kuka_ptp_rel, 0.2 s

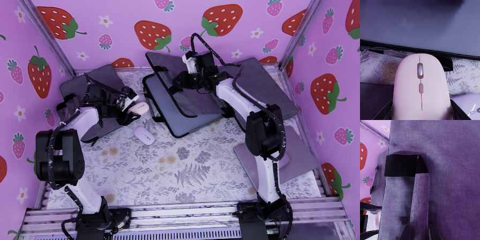R joints 24 124 106 -21 -28 27, 512 4 185, 44 71 -56, 35 -70 -62, 20. L joints -1 105 68 -23 38 46, 421 197 101, 39 -62 -68, -84 -54 1, 59. Camera -89 5 910, 49 -1 -87, -4 -100 -2

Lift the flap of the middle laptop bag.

R: PTP_REL {A1 0.00, A2 0.00, A3 0.00, A4 0.05, A5 -0.01, A6 0.05}
R: GRIP(0.0)
L: PTP_REL {A1 -2.42, A2 4.23, A3 3.24, A4 2.55, A5 -1.24, A6 -2.58}
L: GRIP(53.5)
